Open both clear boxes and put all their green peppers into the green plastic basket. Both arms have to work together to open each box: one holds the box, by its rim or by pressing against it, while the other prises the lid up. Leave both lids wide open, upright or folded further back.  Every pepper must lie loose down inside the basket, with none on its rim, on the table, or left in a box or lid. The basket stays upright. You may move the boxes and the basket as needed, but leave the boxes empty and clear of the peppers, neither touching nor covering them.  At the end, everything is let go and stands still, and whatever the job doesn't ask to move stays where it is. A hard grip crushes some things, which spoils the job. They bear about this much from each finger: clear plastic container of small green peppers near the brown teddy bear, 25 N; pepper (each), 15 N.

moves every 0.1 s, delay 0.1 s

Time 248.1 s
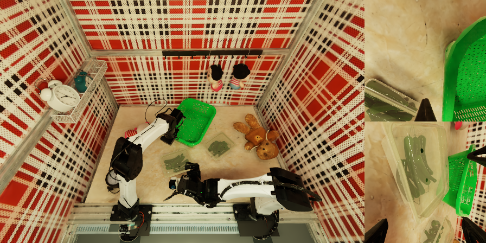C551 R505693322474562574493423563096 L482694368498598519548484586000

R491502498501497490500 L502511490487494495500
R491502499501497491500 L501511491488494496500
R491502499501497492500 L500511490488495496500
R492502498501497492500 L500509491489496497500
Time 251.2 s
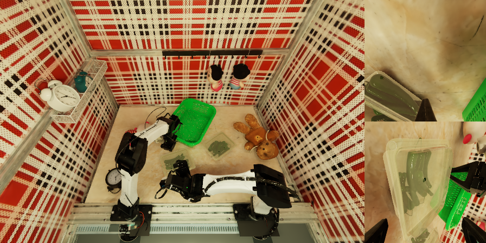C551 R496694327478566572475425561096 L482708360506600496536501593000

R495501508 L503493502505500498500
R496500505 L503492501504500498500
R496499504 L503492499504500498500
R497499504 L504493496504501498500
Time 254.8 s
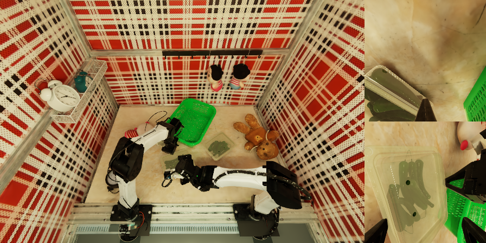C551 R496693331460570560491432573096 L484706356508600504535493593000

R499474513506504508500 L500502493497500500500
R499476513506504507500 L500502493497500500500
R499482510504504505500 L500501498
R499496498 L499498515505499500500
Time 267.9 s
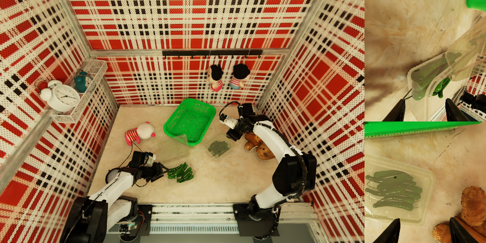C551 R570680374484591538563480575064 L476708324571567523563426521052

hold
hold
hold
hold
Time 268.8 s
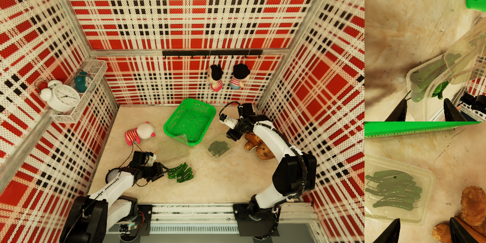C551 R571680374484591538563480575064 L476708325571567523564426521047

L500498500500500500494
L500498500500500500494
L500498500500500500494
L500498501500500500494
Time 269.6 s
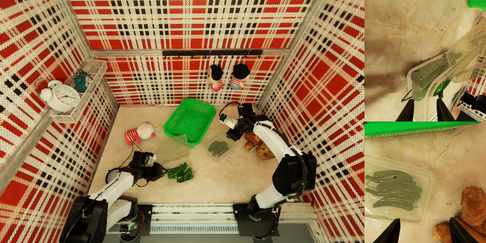C551 R571680374484591538563480575064 L476708324571567522564426522029

L500499502501500500494
L500499502501500500494
L500499501501500500494
L500499501501500500494
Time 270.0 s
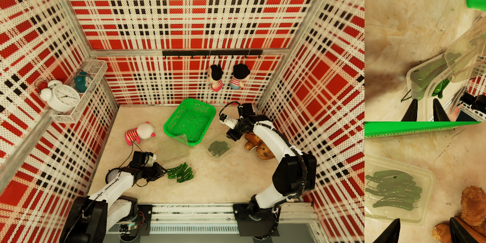C551 R571680374484591538563480575064 L476708324571567522564426522020

L500499501500500500494
L500499501500500500494
L500500501500500500495
hold
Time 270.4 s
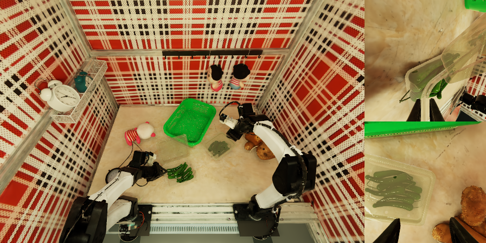C551 R571680374484591538563480575064 L476707325571567523564426521012

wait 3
L500496499
L500491499
L501473499501497502500
L502456500503494502500
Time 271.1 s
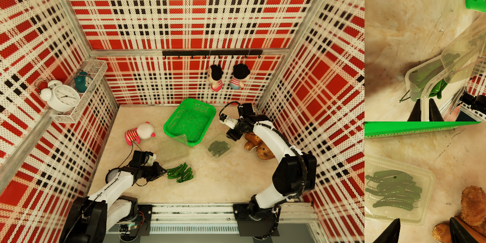C551 R571680374484591538563480575064 L476706325569568523565427523012

L504440500504491503500
L503436499502487504500
L502440498498485506500
L500444500497483507500
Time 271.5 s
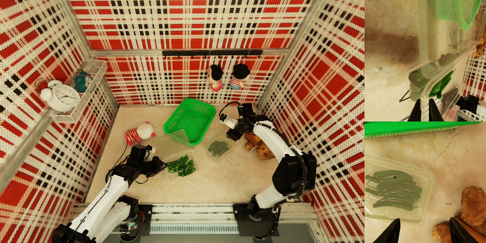C551 R571680374484591538563480575064 L479683326566567534565426518012

L500448511497481507500
L500450521498480508500
L502460537499480508500
L503468548501480508500
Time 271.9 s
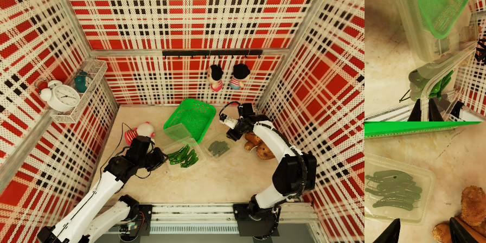C551 R571680374484591538563480575064 L483663331557570542566430526011

L502481551502482507500
L502488550503484506500
L502488545505487504500
L504489547507488503500
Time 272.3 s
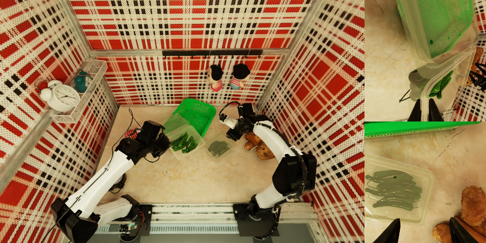C551 R571680374484591538563480575064 L485662346544576548568437537011

L506489549508488502500
L508489551509488502500
L509490553509488501500
L509490554509488501500
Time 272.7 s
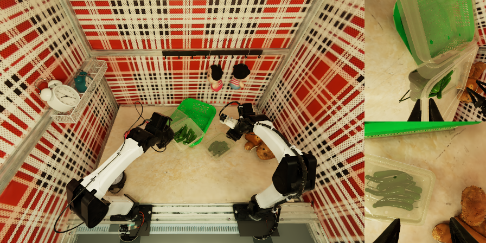C551 R571680374484591538563480575064 L487663359535577553568440542011

L508491553509488501500
L509494552510488502500
L509496552510488502500
L508497551510488502500
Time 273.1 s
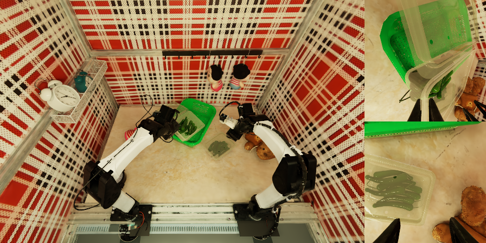C551 R571680374484591538563480575064 L490665373527577558567442546011

L508497551509488502500
L507496547509489501500
L506495542509490501500
L505495535508491501500
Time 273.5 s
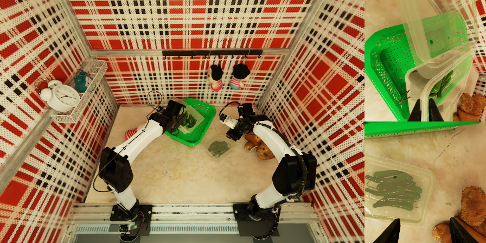C551 R571680374484591538563480575064 L494668386519576563565443549011

L503494527507492500500
L503492524507493500500
L502491521506494500500
L503491521506495500500
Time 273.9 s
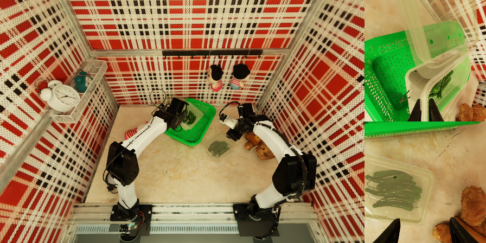C551 R571680374484591538563480575064 L495668392515574565564442551011

L502493518505495500500
L501495515504495500500
L501496515504495500500
L501496515504496500500
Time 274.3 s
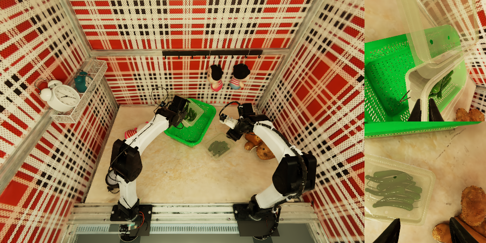C551 R571680374484591538563480575064 L496668396514573567563441551011

L500496512503496501500
L499496510503496501500
L498495507503496500500
L497496506503497500500
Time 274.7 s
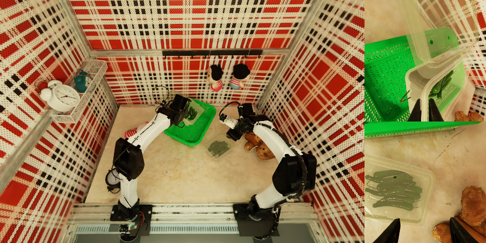C551 R571680374484591538563480575064 L497668398513573568563441551011

L498496505503497500500
L498496505503497500500
L498497505502497500500
L499497504
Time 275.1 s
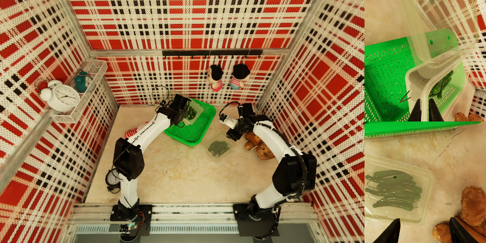C551 R571680374484591538563480575064 L496668398512572568563441551011

L501497504
L501498502
L501499502
hold
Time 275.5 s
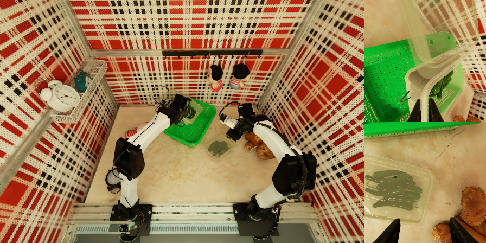C551 R571680374484591538563480575064 L496667399511571569562441552011

hold
L501506501501501503500
L500513502502502506500
L500528503504503513500
L498543503505504520500
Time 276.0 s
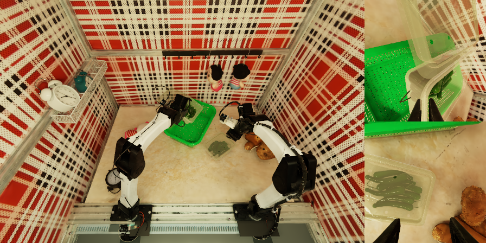C551 R571680374484591538563480575064 L496668400509569572563440550011

L497539502503503518500
L498530504504504519500
L498519506507504521500
L499511506508505524500
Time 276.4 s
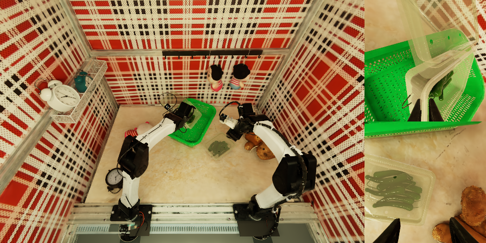C551 R571680374484591538563480575064 L497679401500567574574451545011

L500511504507506527500
L501508502507506529500
L500503502507506529500
L500498503508506529500
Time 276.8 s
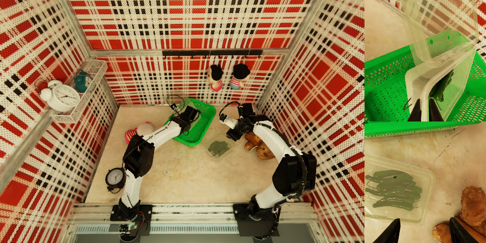C551 R571680374484591538563480575064 L500681402490560579587467536011

L500496503509506529500
L500495503509506529500
L500496502509506529500
L501498501508506530500
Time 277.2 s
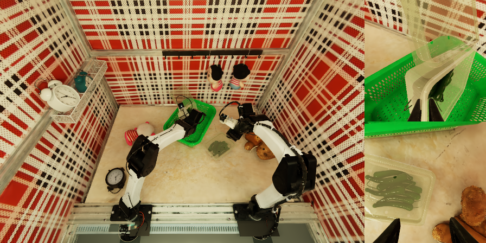C551 R571680374484591538563480575064 L502678403483548586595485527011

L502500500508507530500
L503500499508507530500
L503499499509507529500
L504498498510507528500
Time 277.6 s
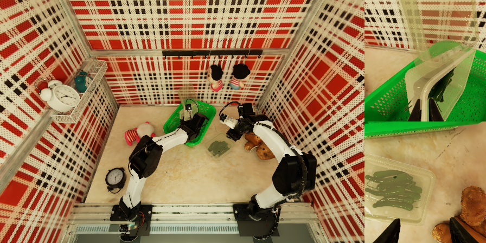C551 R571680374484591538563480575064 L504677403479535591598509519011

L505497497512508527500
L506497496513508526500
L507495496513508525500
L508493495514508524500
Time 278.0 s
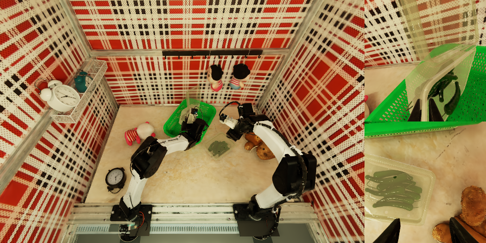C551 R571680374484591538563480575064 L506678402481520596594532513011

L507491495514509522500
L505491495511507517500
L506491495510507516500
L508492494510508517500
